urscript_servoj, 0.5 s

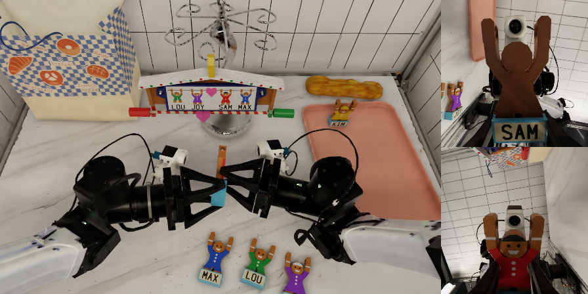R joints 28 94 30 66 -47 101, 284 -13 193, 26 96 1, -17 6 -98, 35. L joints -31 83 30 45 49 -93, 248 5 201, 16 -98 -9, 16 -6 99, 47. Camera 4 5 714, 56 -1 -83, -1 -100 1
servoj([0.4896, 1.6449, 0.5244, 1.1433, -0.8166, 1.7684]) # right
rq_move(159) # right
servoj([-0.5386, 1.4459, 0.5244, 0.7927, 0.8585, -1.6222]) # left
rq_move(126) # left

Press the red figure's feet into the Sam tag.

servoj([0.4924, 1.6448, 0.5231, 1.1425, -0.8084, 1.7684]) # right
rq_move(255) # right
servoj([-0.5372, 1.4520, 0.5238, 0.8003, 0.8510, -1.6256]) # left
rq_move(79) # left
